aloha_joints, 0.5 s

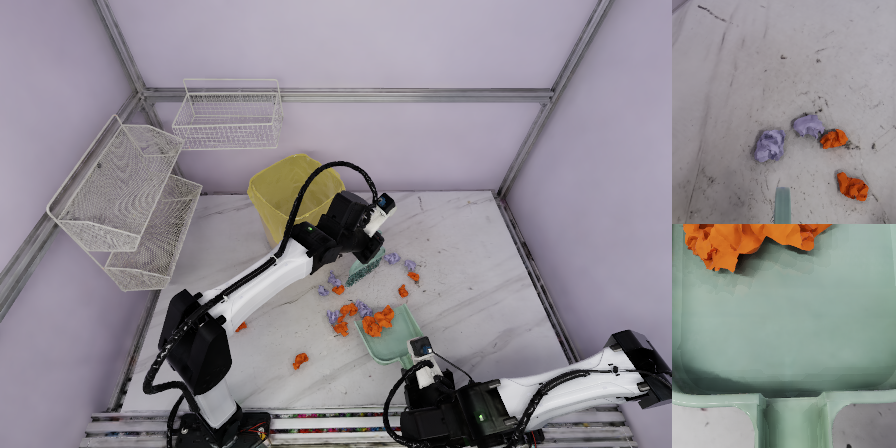R joints 98 60 33 -51 46 75, 92 -111 106, 69 25 -68, 32 -95 -3, 24. L joints -42 98 89 -29 7 9, 357 -45 249, 49 -61 -62, -80 -59 -5, 8. Camera -128 71 893, 63 -2 -77, -2 -100 1
[-0.732, 1.718, 1.550, -0.513, 0.114, 0.162, 0.08, 1.710, 1.049, 0.585, -0.892, 0.794, 1.312, 0.26]

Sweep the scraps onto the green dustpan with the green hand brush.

[-0.706, 2.003, 1.828, -0.373, 0.146, 0.228, 0.00, 1.486, 0.933, 0.525, -0.878, 0.759, 1.148, 0.00]
